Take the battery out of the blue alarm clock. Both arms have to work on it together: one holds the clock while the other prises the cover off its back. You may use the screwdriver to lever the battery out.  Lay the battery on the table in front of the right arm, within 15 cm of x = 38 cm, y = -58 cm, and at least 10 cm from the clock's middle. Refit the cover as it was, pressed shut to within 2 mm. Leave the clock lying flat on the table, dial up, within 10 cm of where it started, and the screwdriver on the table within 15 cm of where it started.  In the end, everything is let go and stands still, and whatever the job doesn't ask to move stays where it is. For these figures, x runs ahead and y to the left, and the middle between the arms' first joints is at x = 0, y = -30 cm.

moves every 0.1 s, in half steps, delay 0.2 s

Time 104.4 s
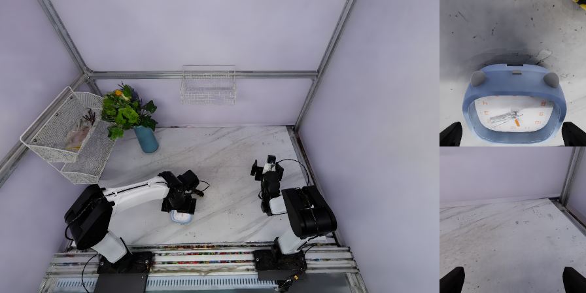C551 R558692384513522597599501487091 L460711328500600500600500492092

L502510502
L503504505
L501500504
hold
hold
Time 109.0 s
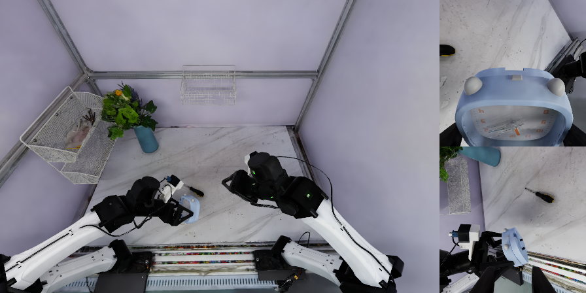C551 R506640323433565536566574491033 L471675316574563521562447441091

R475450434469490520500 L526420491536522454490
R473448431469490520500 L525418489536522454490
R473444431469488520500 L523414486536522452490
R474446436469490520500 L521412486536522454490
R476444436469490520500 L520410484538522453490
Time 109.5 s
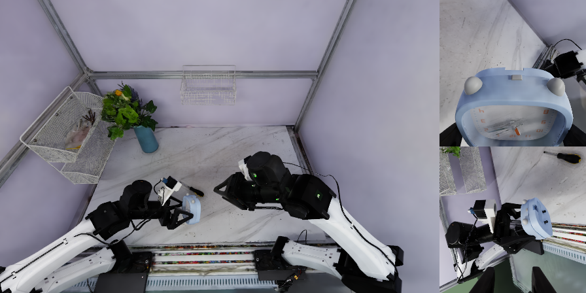C551 R499630311422560519557580483033 L474669314586547519546444431090

R475442434467488520500 L518408481538524453490
R476440438470488518500 L517410479538524453490
R476438438468488518500 L513406478540524453490
R474438436468486516500 L511400474543524452490
R479446441471488514500 L507404475540522453490
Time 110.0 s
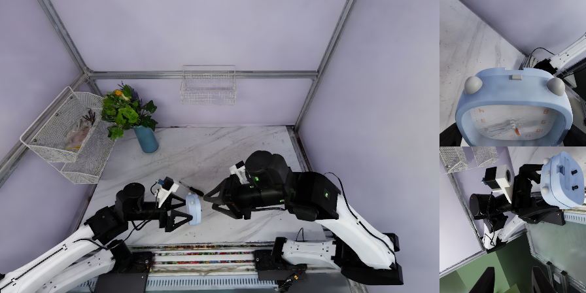C551 R493619299414551503549583472033 L476663311595529514528445421090

R475472462478492508500 L504396468543524450490
R469494481484496501500 L501390464546526446490
R460506496489496496500 L499382457549528443490
R453508501493496494500 L496376452551528441490
R469500500 L490376451550526443490
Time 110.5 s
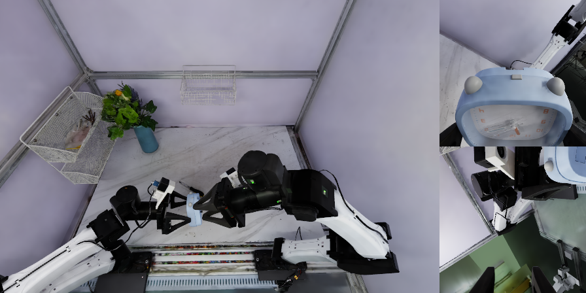C551 R487616293414550491550579463033 L479654308600507504507453412090

R487488495 L485386452549524449490
R499480494502498509500 L481398451544522454490
R502478492502498509500 L482422460536516464490
R504478493502498509500 L481434463531512470490
R503480495502498509500 L481442465528510471490
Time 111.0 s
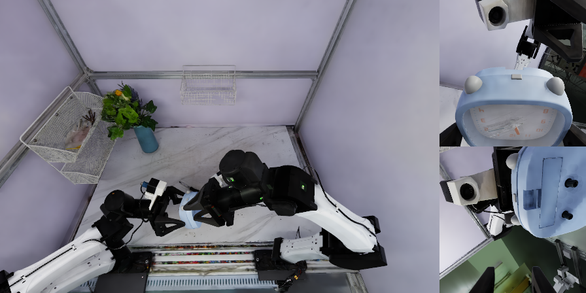C551 R482618293416553489553576462033 L479640303598484490486471405090

R503480496502500509500 L480448467526510473490
R505482497503500507500 L480450467526508475490
R503488496 L480452469525508477490
R502496500 L480454469525508477490
L480456469523508478490
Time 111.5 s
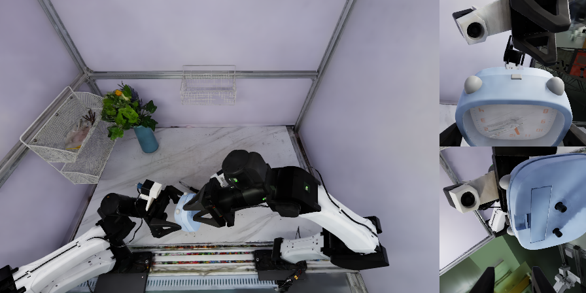C551 R483616292414550489550578463033 L478636300596478483478479405090

R500506502 L481462472520506480490
R500504502 L482468478516502483490
R500504502 L485474483513500486490
R500506502 L485476485513500488490
R500504502 L485476485513500488490
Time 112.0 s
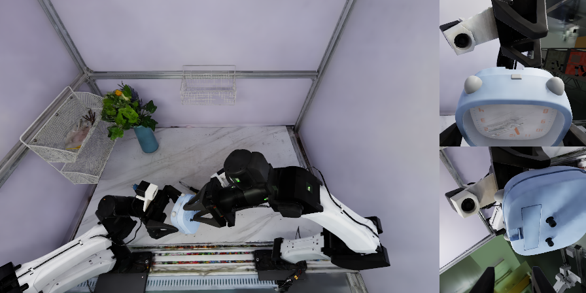C551 R483615292414549489550578463033 L478634298594474479474485405090

R500504502 L485476485513500488490
R500504502 L487478485510500490490
R500504502 L492484490508500491490
R500504500 L496494497
R500504500
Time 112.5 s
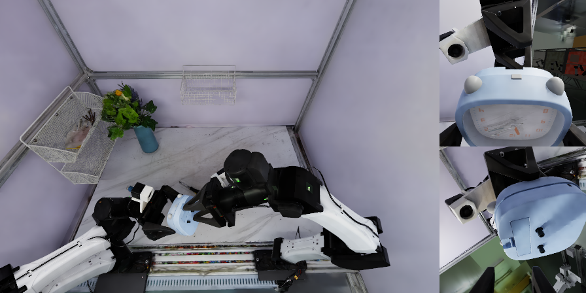C551 R483615292414549489550578463033 L476631296593471477474491404090

R500504502 L502504502
R500504500 L502502502
R500504500 L502502502
R500504500 L503504505
R500504500 L504504503
L502502502
hold
hold
L502502502
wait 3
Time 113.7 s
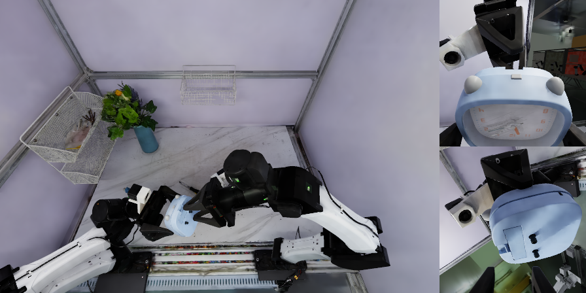C551 R483616292414550489550578463033 L476630296592470477473492404090

hold
R494506501498498498500
R489512502497498495500
R489512502
R487514502497498495500
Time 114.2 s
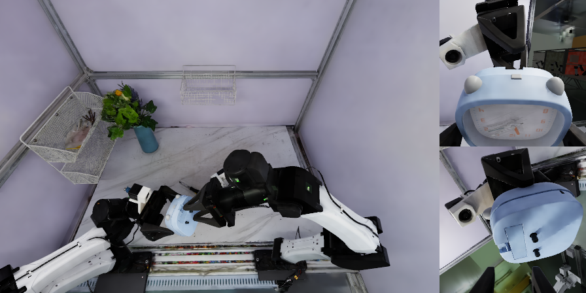C551 R483616292414550489550578463033 L476630296593470477474492404090

R487514502497498495500
R489514502497498495500
R487514502495498495500
R485516501495498495500
R485514501495496495500
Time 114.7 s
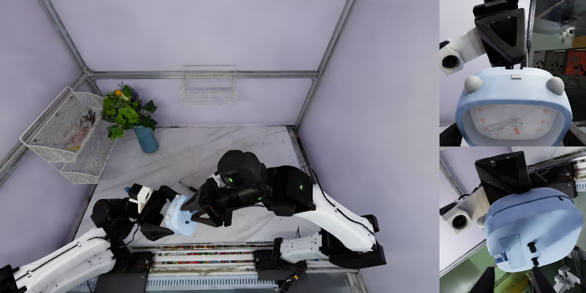C551 R481618293416552488552576462033 L476630296593470477474491404090

R490510500497496495500
R494504499
R496500497
hold
hold
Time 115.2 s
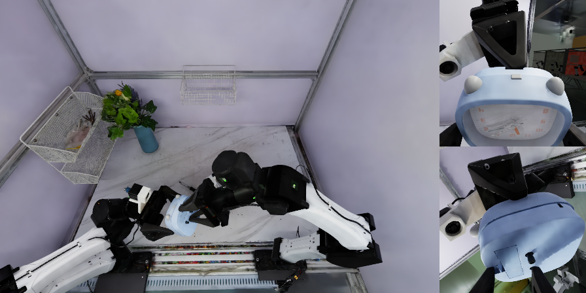C551 R480620293417554488554575461033 L476631296593470477474491404090

R496502497
R496500497
R496500497
hold
hold
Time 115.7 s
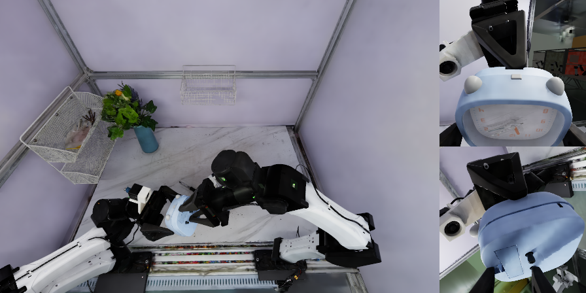C551 R480620293417555487555574461033 L476631296593470477473492404090

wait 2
R498504500
R498506500498500500500
R500508500498500498500
R500510500497500495500
R502518498498500498492
R504522499500502498492
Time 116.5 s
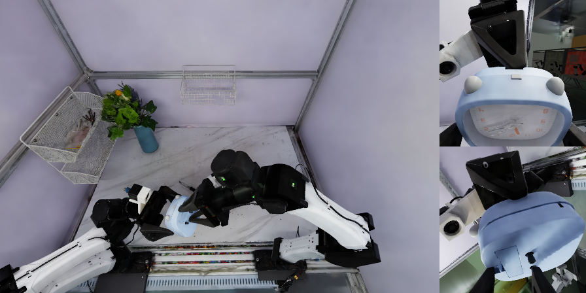C551 R479620293417554486555574462033 L476630296592470477473492404090

R506530499502502498495
R508532502504504499500
R508530502503504496500 L500496502
R508534502503506495500 L499494504
R510538502504506493500 L499494504
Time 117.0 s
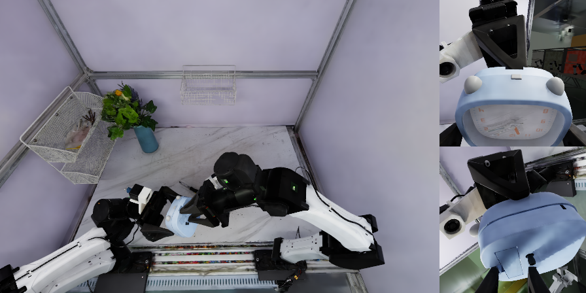C551 R480621293415551486552577463026 L476631296593471476473491404090

R510538500502504492500 L500492502
R510538500500504488500 L498492502
R508536500498504487500 L498492502
R508534500499504485500 L498494502
R508536500499504485500 L498492500
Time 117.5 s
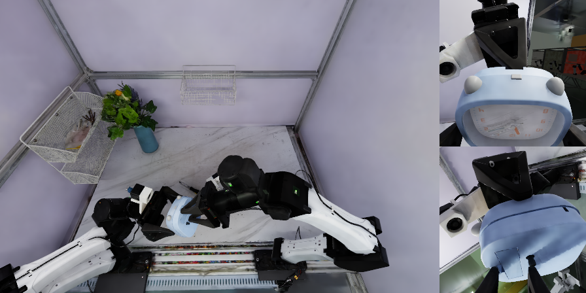C551 R480621293414549488550579464026 L476632296593471476473490404090

R509536498499504485500 L498492502
R509534498498502487500 L500494502
R509534498497502487500 L500494502
R509534498497502485500 L500494502
R508534500497502485500 L498494502
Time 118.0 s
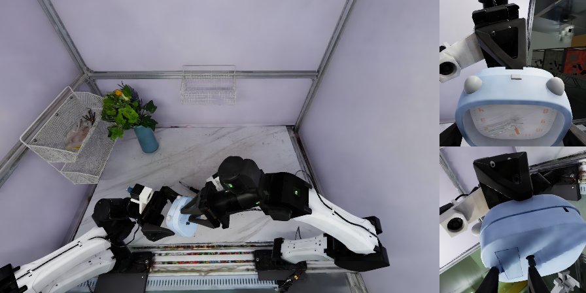C551 R480621293413548489549580464026 L476632296593471476473491404090

R508534500497502485500 L498494502
R506536499501504496500 L498494502
R504538499505506507500 L498494500
R502540500507508516500 L500496500
R500536502506510520500 L500496500
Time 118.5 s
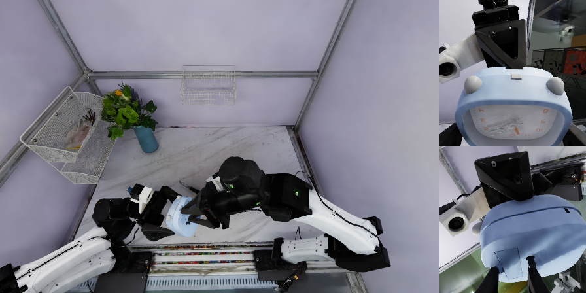C551 R480621293411544490544583466026 L476631296593471476473491404090

R496538501506510520500 L498496502
R496536501506510522500 L498496502
R498532502507518518500 L500496500
R496532501505524513500 L498496500
R495534503506528511500 L500496500
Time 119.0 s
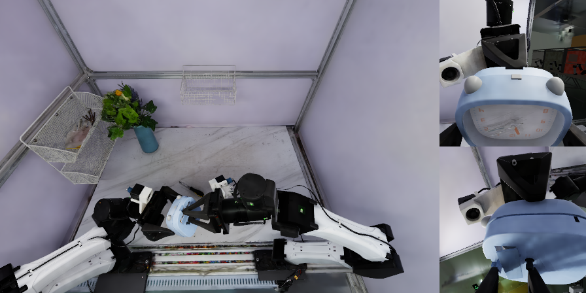C551 R480621293402522498522594473026 L476631296593471476473491404090

R497538505506532509500
R498540510502526502500 L503502505
R498542512497518493500 L503504505
R494538511494512478500 L503506507
R490538508491512465500 L504508503497500505490
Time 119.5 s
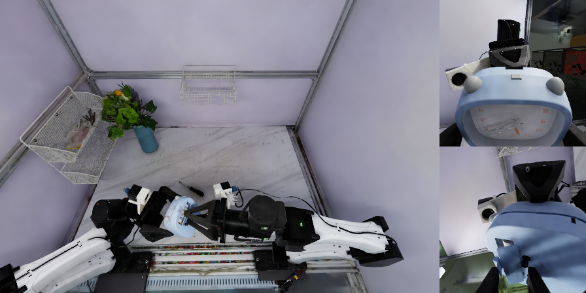C551 R481620292401508513505597477025 L476630296592469476473493404090

R489536506488512457500 L504510499497502505490
R489538504487512452500 L504514499496504507490
R493544505488512451500 L508520500496506511490
R497548504488514449500 L509524498498506512490
R500550502490510459500 L511526498497508514490
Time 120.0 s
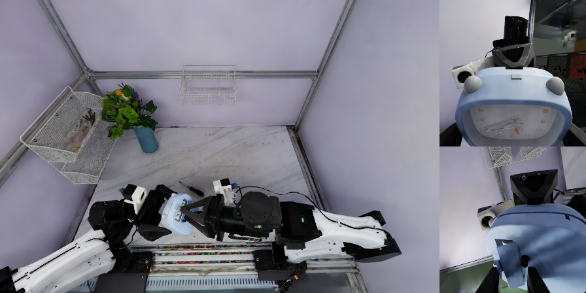C551 R478617293405525519519594473025 L475627296591465480476495403090

R502550500492508470500 L511526496497508514490
R502550500492504478500 L511526496497508514490
R502548498494502480500 L509524496497508514490
R501544496493500482500 L507520495500508510490
R499538496495500487500 L505514495500506508490
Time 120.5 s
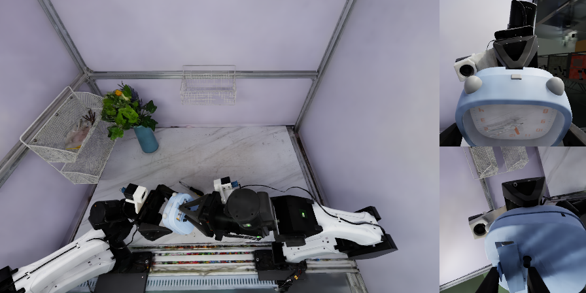C551 R479619294408534522527592470025 L475628296592467480476493403090

R497532495494500489500 L503510495501506506490
R495528497496500491500 L501506494501504504490
R495526497496500491500 L501504494
R493526496496500491494 L499502494
R493524496495500493494 L499500494
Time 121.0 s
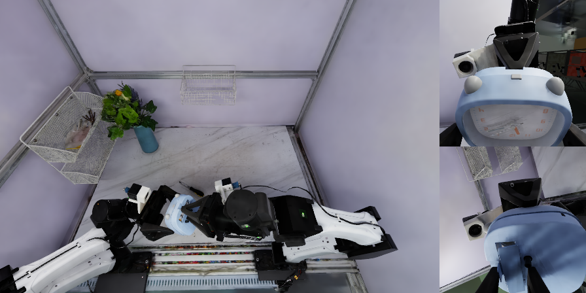C551 R479620294410537522530591470025 L476630296593469479475491404090

R493520496495500493489 L499498494
R493518496497500495489 L499496496
R493518496497500495489 L498496498
R493518496497500495494 L498494498
R493518496497500495494 L498494498
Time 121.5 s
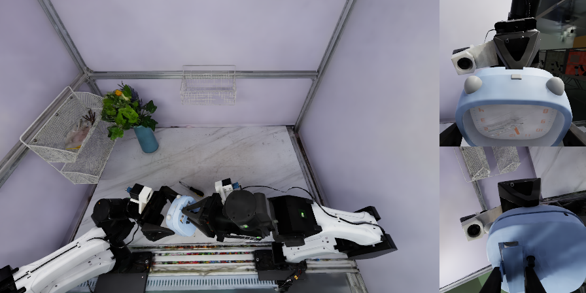C551 R480621294410538521531590470020 L476631296593471478474490404090

R493518496497500495494 L497492495
R493518496497500495504 L498494498
R493518496 L498494498
R493518496497500495500 L498496500
R493518496497500495500 L498494500
R493518496497500495500 L498494500
R493518496497500495500 L498494498
R493518496497500495500 L498494498
R493518496497500495500 L498494498
R494510499505498495506 L500496500
R496504499514494493500 L498496500
R498498500520490492500 L498496500
R502492502526488491500 L498496498
